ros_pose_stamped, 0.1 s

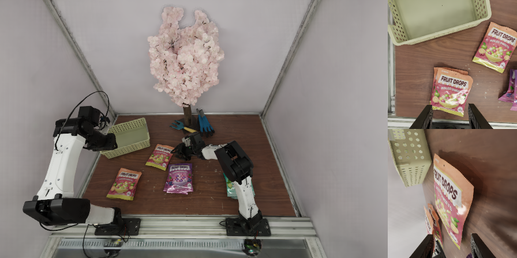R 372 63 50, 11 87 -49, -9 -48 -87, 45. L 281 329 267, 32 2 -95, 8 -100 0, 41. Camera -125 -71 871, 65 2 -76, 1 -100 -2
right_pose: {position: {x: 0.3717, y: 0.0632, z: 0.0496}, orientation: {x: -0.859, y: 0.068, z: -0.023, w: 0.506}}
right_gripper: {position: 0.0452}
left_pose: {position: {x: 0.2806, y: 0.3293, z: 0.2669}, orientation: {x: -0.986, y: -0.040, z: -0.161, w: 0.005}}
left_gripper: {position: 0.0412}

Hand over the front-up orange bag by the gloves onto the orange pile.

right_pose: {position: {x: 0.3678, y: 0.0679, z: 0.0357}, orientation: {x: -0.860, y: 0.064, z: -0.026, w: 0.506}}
right_gripper: {position: 0.0441}
left_pose: {position: {x: 0.2806, y: 0.3293, z: 0.2668}, orientation: {x: -0.986, y: -0.039, z: -0.160, w: 0.006}}
left_gripper: {position: 0.0416}
